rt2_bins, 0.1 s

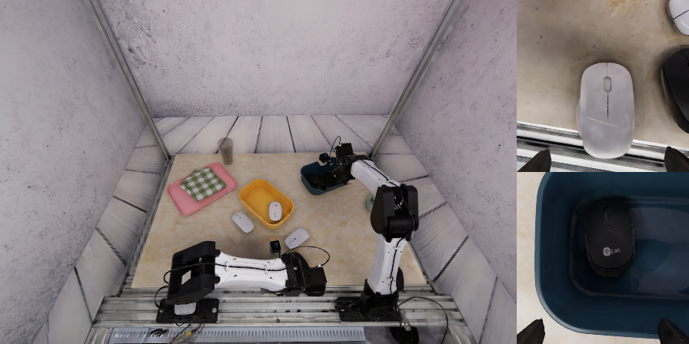R 486 -247 96, 35 19 -92, 41 -91 -3, 85. L 91 -1 76, 34 7 -94, 18 -98 -1, 85. Camera -124 63 885, 65 0 -76, -1 -100 -1

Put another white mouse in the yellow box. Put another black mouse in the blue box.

0 118 123 128 127 129 124 1 128 127 129 128 128 128 0
